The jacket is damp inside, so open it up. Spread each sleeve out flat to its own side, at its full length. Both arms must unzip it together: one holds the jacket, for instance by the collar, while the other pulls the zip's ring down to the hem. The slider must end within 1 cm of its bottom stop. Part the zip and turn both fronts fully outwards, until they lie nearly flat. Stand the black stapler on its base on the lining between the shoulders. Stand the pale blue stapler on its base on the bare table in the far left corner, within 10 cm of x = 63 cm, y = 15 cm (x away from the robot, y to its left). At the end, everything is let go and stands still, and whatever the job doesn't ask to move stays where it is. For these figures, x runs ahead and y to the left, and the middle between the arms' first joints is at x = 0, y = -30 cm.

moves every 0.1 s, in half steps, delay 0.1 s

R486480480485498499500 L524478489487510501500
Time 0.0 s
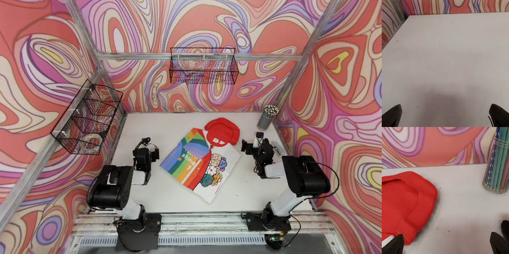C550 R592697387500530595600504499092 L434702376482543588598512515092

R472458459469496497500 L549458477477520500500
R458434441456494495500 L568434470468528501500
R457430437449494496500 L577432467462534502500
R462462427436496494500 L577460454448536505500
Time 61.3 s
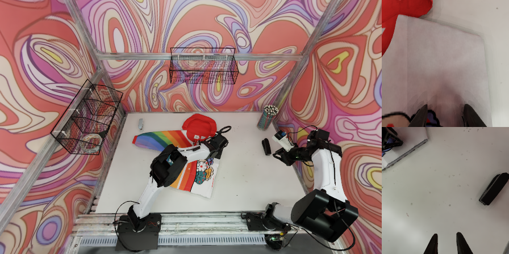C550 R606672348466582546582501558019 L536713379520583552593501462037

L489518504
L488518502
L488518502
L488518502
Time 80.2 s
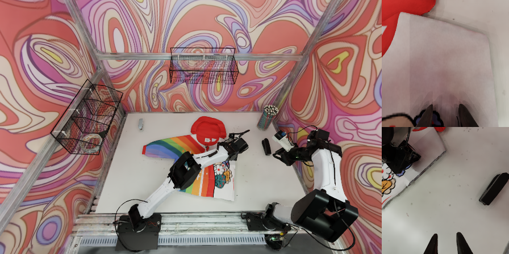C550 R606672348466582546582501558019 L556714376514583554597500475026

L496508500
L497506497
L499504496
L498504494
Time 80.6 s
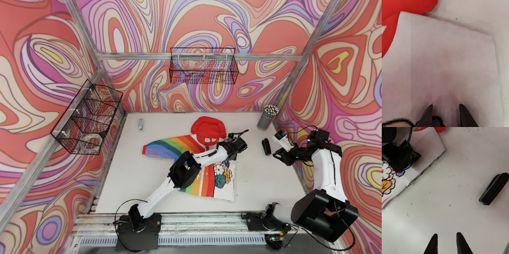C550 R606672348466582546582501558019 L556715377514583554597500475026

L498502494
L498502494
L498502494
L498502494
L498502494
L498502494
L498502494
L498502494499502503495
L497502497499500503495
L500500500500500500495
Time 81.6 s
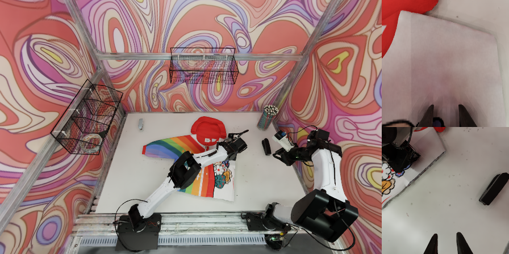C550 R606672348466582546582501558019 L555715377513584553597501475023

L500498500500500500495
L501496502500500500495
L500498500500500500495
L501496502502500499495
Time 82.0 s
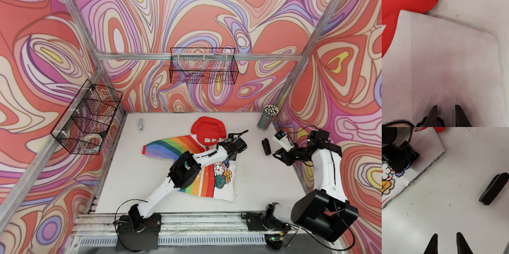C550 R606672348466582546582501558019 L555715377513584553597501474016

L503496501502500499495
L501498502500500500495
hold
hold
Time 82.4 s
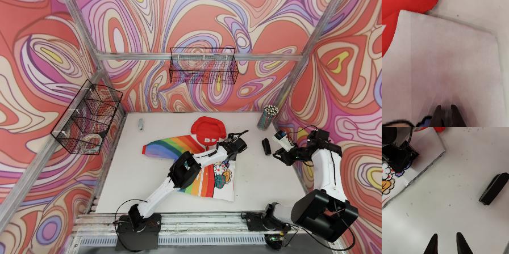C550 R606672348466582546582501558019 L555715377513584553597501474009

L504496500
L504496500
L503496501
L503498503
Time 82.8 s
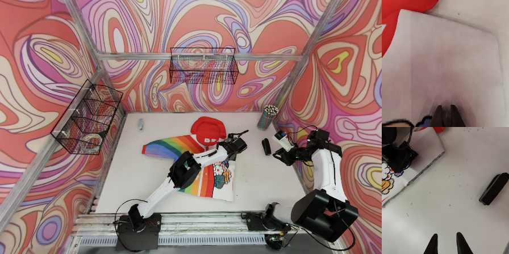C550 R606672348466582546582501558019 L555715376512584553597502474008

L503498503
L503498503
L505498502
L503498503
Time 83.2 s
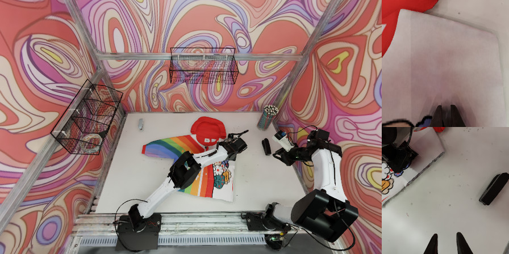C550 R606672348466582546582501558019 L555715376512584552597502474008

L503498503
L503498503
L503498503
L503498503
L503498503
L503498503
L505498502
L503498503
L503498501
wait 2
L501498502501500497495
L500498500502500499495
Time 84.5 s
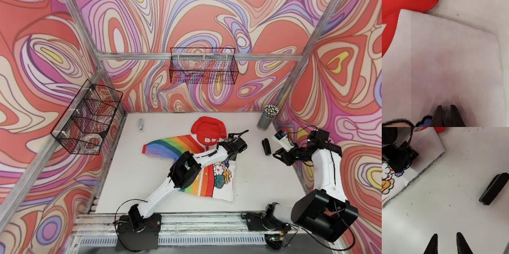C550 R606672348466582546582501558019 L555715377513584553597502474008

L500500500500500500495
L497500497500500500506
L496500500
L493486498
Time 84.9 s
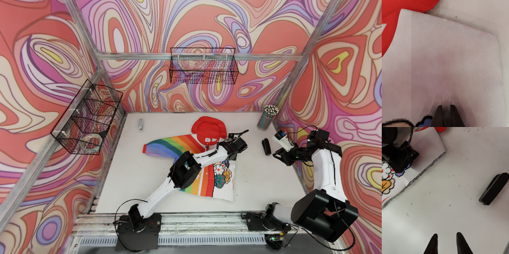C550 R606672348466582546582501558019 L556715377513584553597501474008

L490468497
L489454498
L486440497
L484430497497500493500
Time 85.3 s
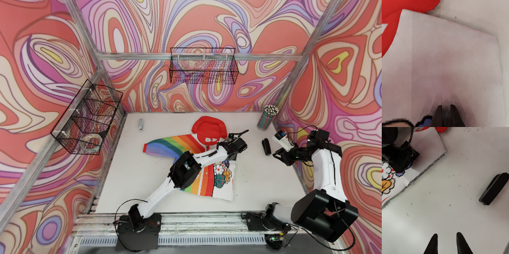C550 R606672348466582546582501558019 L556715377514584553597501474008

L483422500496500482500
L484416504496500474500
L490412512498498467500
L497412516500496461500
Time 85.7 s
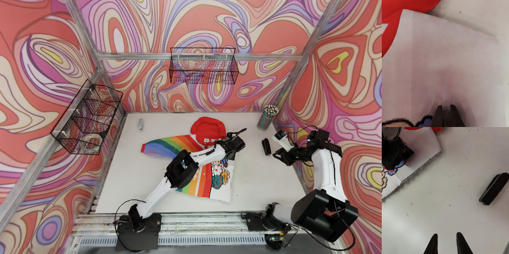C550 R606672348466582546582501558019 L552712375516585549596497473008

L501416515500498460500
L505418513500498460500
L509416514499496458500
L512412515501496457500
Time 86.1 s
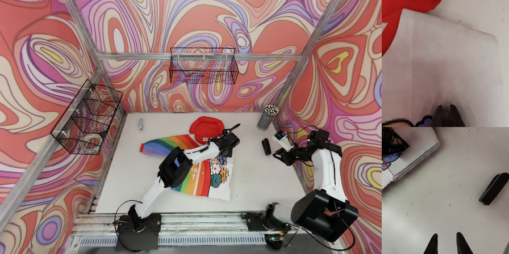C550 R606672348466582546582501558019 L550707375527584547595484474008

L513412512501496457500
L517410511501496457500
L519408512501496457500
L523408510501496457500
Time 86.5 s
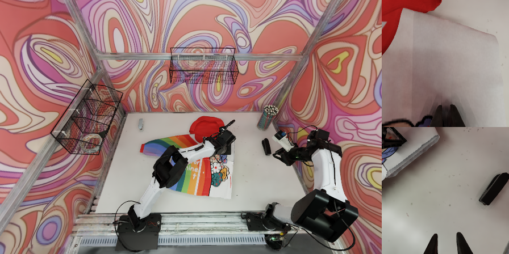C550 R606672348466582546582501558019 L550703376538581545592470476008

L522408509501496457500
L522408509500496455500
L522406509500496455500
L523404510500496455500
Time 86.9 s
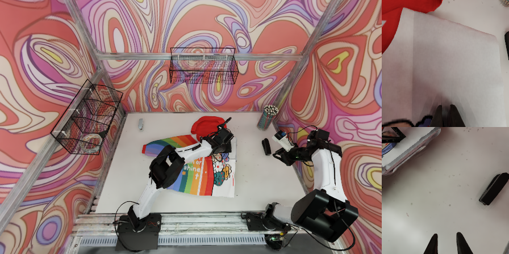C550 R606672348466582546582501558019 L552698376548576544588457478008

L525402510501496457500
L524402508501496457500
L524402508501496457500
L522402507500496455500
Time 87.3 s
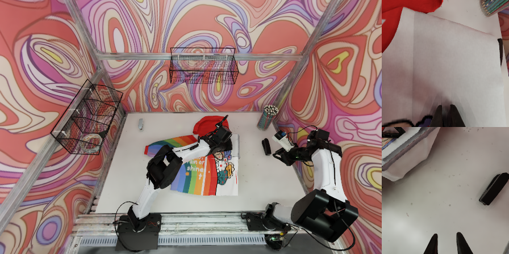C550 R606672348466582546582501558019 L555693376557570543581445481008

L521400509500496455500
L521398509500496455500
L521396509502498454500
L520394507502498454500
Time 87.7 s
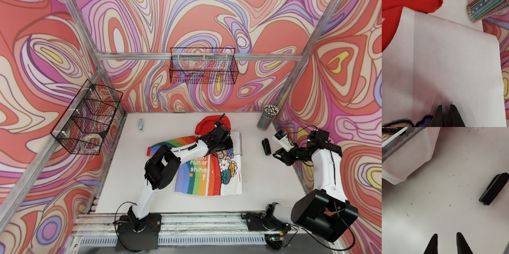C550 R606672348466582546582501558019 L557689376566563542573434484008

L519394506502498454500
L519392506502498454500
L519390506502498454500
L515400507503498463500
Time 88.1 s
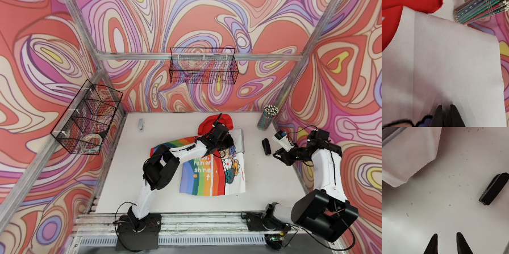C550 R606672348466582546582501558019 L559685376572555542565425487008

L509410507506500470500
L505420507506500476500
L500426506507500480500
L500428506508500482500
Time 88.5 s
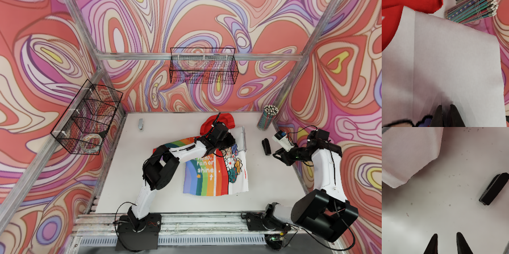C550 R606672348466582546582501558019 L561682376576549542558419489008

L498430505507500485500
L500434504507500485500
L501452504507500489500
L503478503502500495500
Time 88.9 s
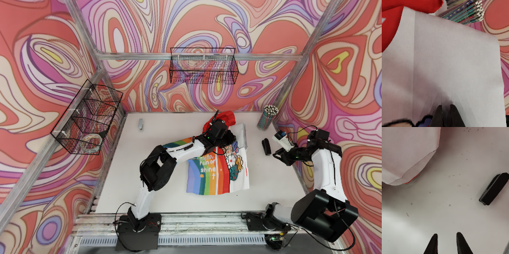C550 R606672348466582546582501558019 L561675376579543543553416487008

hold
L503508501
L503508501
L503508501
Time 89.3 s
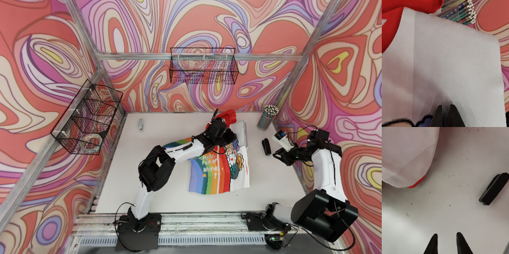C550 R606672348466582546582501558019 L561672377580541543551415486008

L503508501
L501508502
L500512500
L500514500
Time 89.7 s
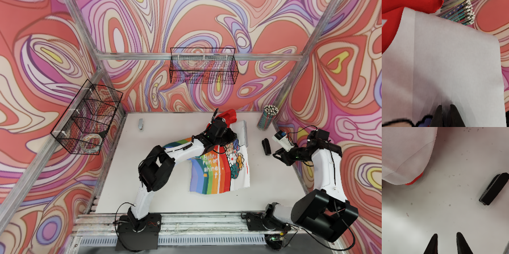C550 R606672348466582546582501558019 L561671377580541544551415486008

L500514500
L500514500
L496522500499500509500
L490528502502500516500
L486534503502500523500
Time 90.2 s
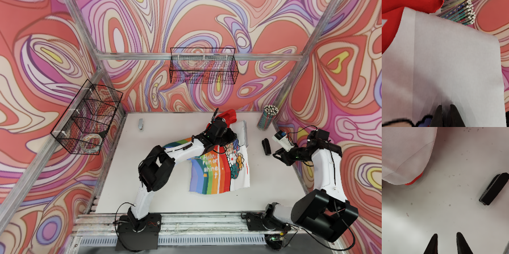C550 R606672348466582546582501558019 L561672377580542543552415486008

L482536504504500526500
L481536505504500528500
L476538505505500530500
L460538509506500528500
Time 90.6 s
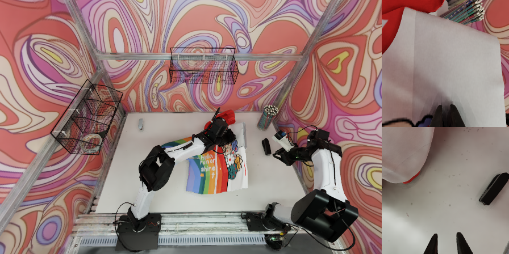C550 R606672348466582546582501558019 L560674376576549543559421485008

L444538510505500524500
L426538513504498522500
L415532513503498518500
L413512507505500513500
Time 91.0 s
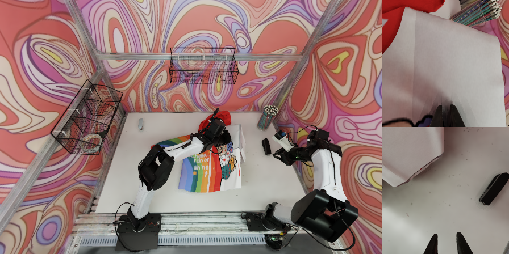C550 R606672348466582546582501558019 L553681379571556543567427485008

L420488504508502510500
L426480502509504507500
L430482501509504507500
L426492498507504508500
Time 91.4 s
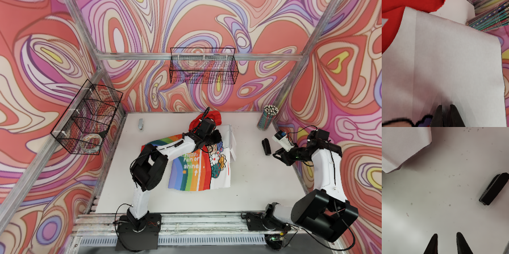C550 R606672348466582546582501558019 L542682381567559545571431486008

L426498498505504509500
L426500498505506509500
L426500498505506509500
L432502496504506511500
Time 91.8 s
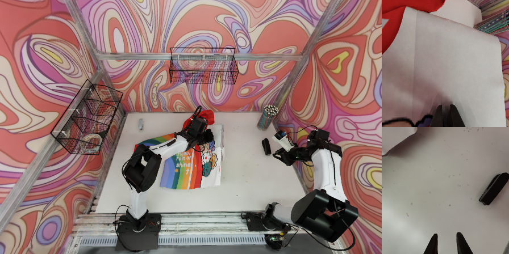C550 R606672348466582546582501558019 L530683384564561546574434486008

L441504492505506513500
L452504491505506513500
L466502485504506509500
L469500486504506509500
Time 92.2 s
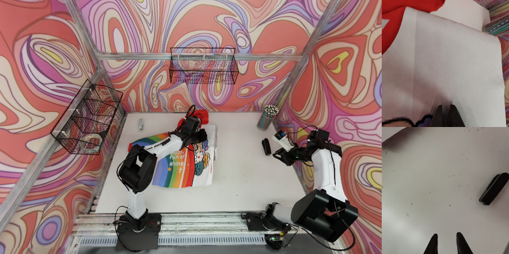C550 R606672348466582546582501558019 L522685385561564546577438485008

L472498487505506507500
L470498488505504507500
L470500490505504507500
L470498490503504507500
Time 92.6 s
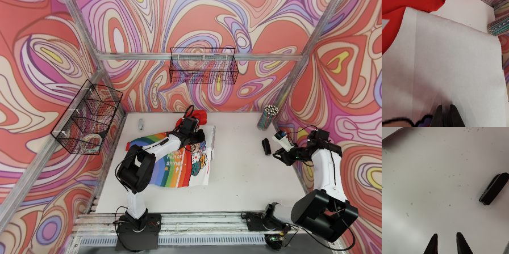C550 R606672348466582546582501558019 L519686385560566546578440484008

L471498492503504507500
L472498489502502506500
L479496489
L484494487
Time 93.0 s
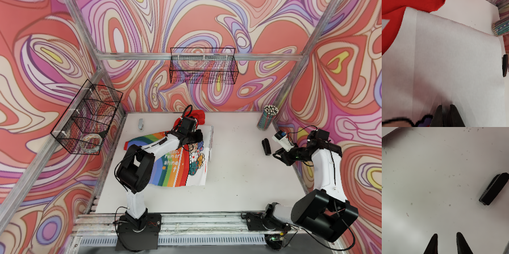C550 R606672348466582546582501558019 L516687386558567546580443483008

L489492487
L489492487
L489492487
L489492489
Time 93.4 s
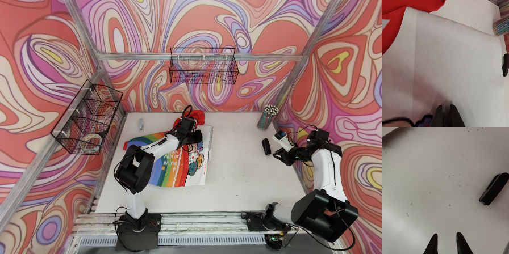C550 R606672348466582546582501558019 L515687385558568546580443483008

L495494493
hold
hold
hold
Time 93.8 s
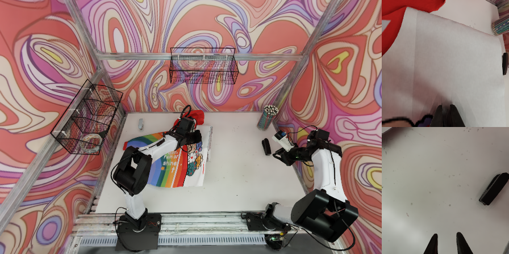C550 R606672348466582546582501558019 L514686384558567546580443482008

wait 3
L524490495499500492500
L547478493497500482500
L567466490496500472500
L582456490495500465500
L592450493497500463500
L591446498498500460500
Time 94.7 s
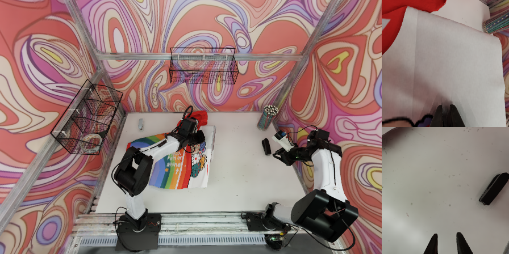C550 R606672348466582546582501558019 L521684381563563544575436483008

L593446503497498458500
L596450504497498458500
L596460504497498465500
L595464503497498469500
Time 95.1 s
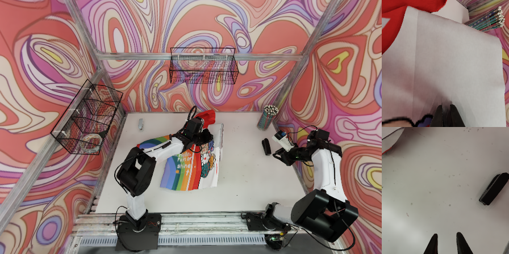C550 R606672348466582546582501558019 L530678380572554544565426485008

L592470501500498478500
L591476502501496487500
L588484505503496490500
L583492505502494495500
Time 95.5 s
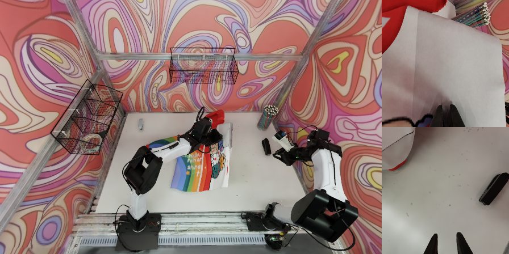C550 R606672348466582546582501558019 L544675378577548542558420485008

L559500508501494497500
L552504508499494498500
L548508508498494501500
L550508507498494501500
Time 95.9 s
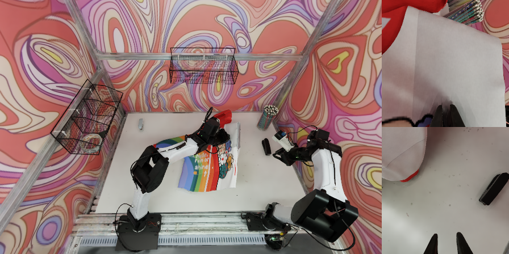C550 R606672348466582546582501558019 L553673377578546542556419484008

L544510503
L537512501
L533512502
L534512504
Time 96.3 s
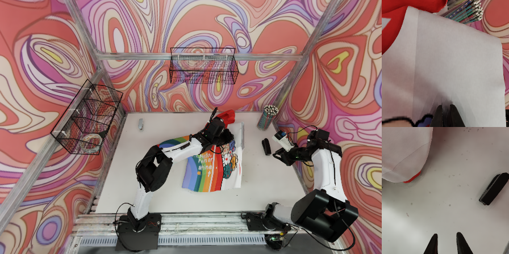C550 R606672348466582546582501558019 L558673376578547542557419484008

L536510504
L536510504
L535510502
L529510504
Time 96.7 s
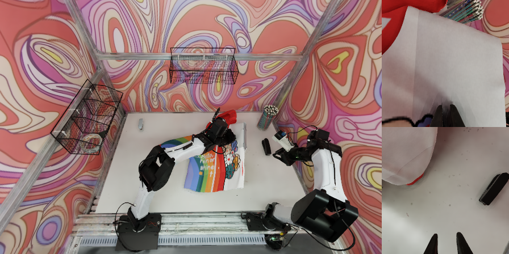C550 R606672348466582546582501558019 L561674376578547542557420484008

L525510503
L521510505
L519508506
L519510506
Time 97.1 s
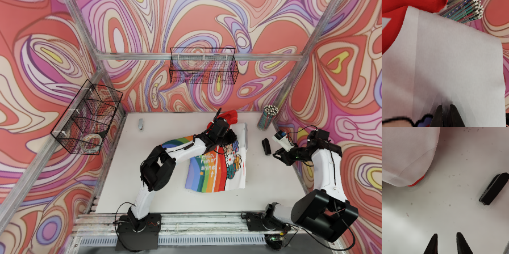C550 R606672348466582546582501558019 L562674376577547542557420484008

L519510504
L514510503
L507504502
L503500503
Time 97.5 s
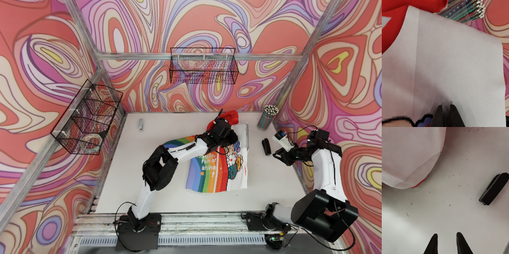C550 R606672348466582546582501558019 L564675376577547543558420485008

L501496504
L501496504
L501496502
hold
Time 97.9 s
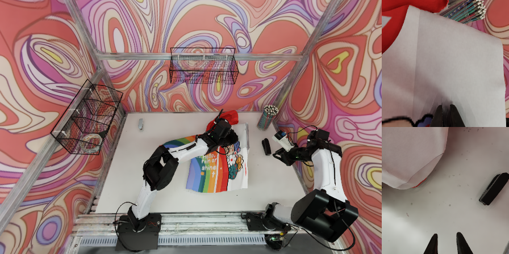C550 R606672348466582546582501558019 L564675376577548543558419486008

hold
hold
hold
hold
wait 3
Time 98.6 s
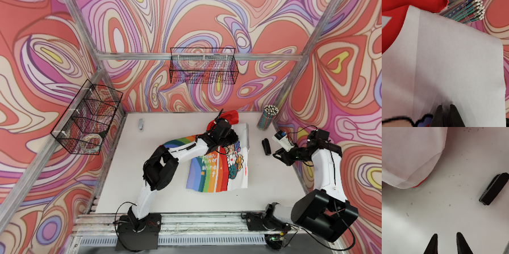C550 R606672348466582546582501558019 L564675376577547543557419486008

hold
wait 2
L474504504501500504500
L450508508503500507500
L428510508502500510500
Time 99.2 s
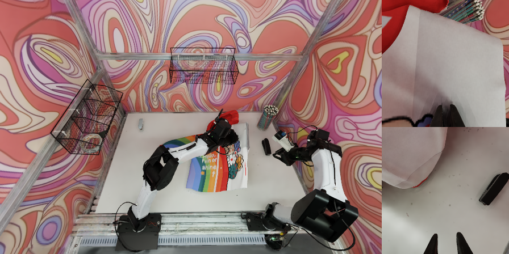C550 R606672348466582546582501558019 L564675377577547543557419486008

L409500513502500512500
L406482516505500509500
L410478511505502509500
L413484503504504509500
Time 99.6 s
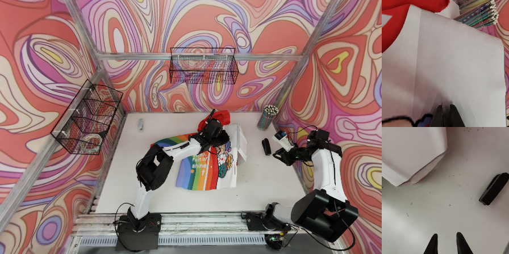C550 R606672348466582546582501558019 L552679380573551545562423487007

L415494500502506510500
L412502499501506513500
L409506498501504515500
L411508497499504515500
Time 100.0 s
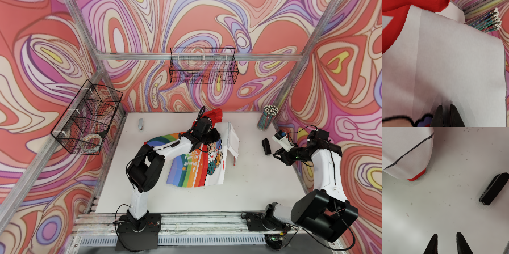C550 R606672348466582546582501558019 L539679382571553546565426485007

L411510495499506515500
L411510495500506517500
L414514494500506517500
L436510488499506513500
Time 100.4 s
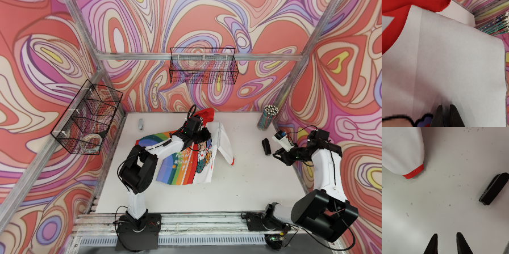C550 R606672348466582546582501558019 L526681385567557547570430484007

L448510486499506513500
L456510485499506513500
L454510485499504513500
L460506485497504510500
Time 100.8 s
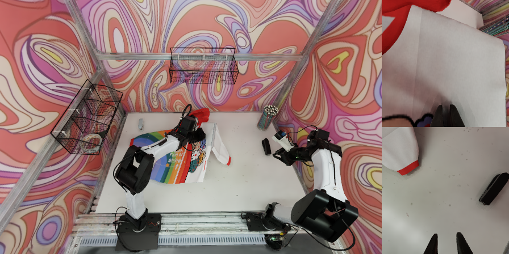C550 R606672348466582546582501558019 L520683386565560547574435482007

L465506486497502510500
L468504484497502508500
L468504484497502508500
L465506486497502510500
